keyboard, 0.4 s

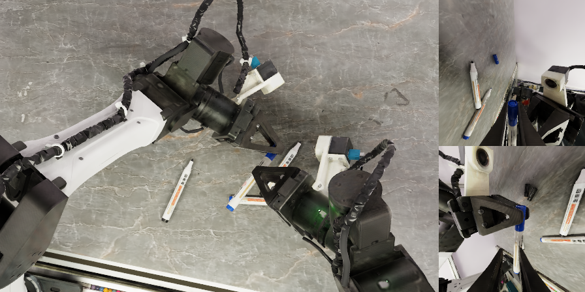R 75 612 31, -60 62 50, 47 78 -41, 24. L 95 638 83, 85 27 -46, 25 -96 -12, 14. Camera 748, 1 99 13, 100 -1 0

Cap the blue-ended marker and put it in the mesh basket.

R> d12 r13 s11 q1 l1 L> a33 r20 w10 i6 q6 x14
